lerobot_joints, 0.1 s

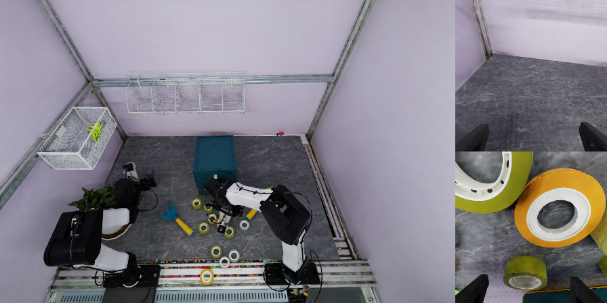R joints 48 108 68 -45 12 -117, 262 -70 28, 21 -7 -98, 29 96 -1, 85. L joints 5 87 23 49 -2 -4, 398 338 129, 96 10 -27, 12 -99 7, 92. Camera -115 -65 899, 64 0 -77, -1 -100 -1
{"right_j1.pos": 47.6, "right_j2.pos": 107.7, "right_j3.pos": 68.1, "right_j4.pos": -45.2, "right_j5.pos": 11.6, "right_j6.pos": -117.3, "right_grip.pos": 93, "left_j1.pos": 4.8, "left_j2.pos": 86.9, "left_j3.pos": 22.7, "left_j4.pos": 48.7, "left_j5.pos": -1.6, "left_j6.pos": -4.3, "left_grip.pos": 100}

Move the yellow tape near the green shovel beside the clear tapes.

{"right_j1.pos": 46.8, "right_j2.pos": 108.1, "right_j3.pos": 66.9, "right_j4.pos": -43.3, "right_j5.pos": 11.6, "right_j6.pos": -117.2, "right_grip.pos": 92, "left_j1.pos": 4.8, "left_j2.pos": 86.9, "left_j3.pos": 22.7, "left_j4.pos": 48.7, "left_j5.pos": -1.6, "left_j6.pos": -4.3, "left_grip.pos": 100}
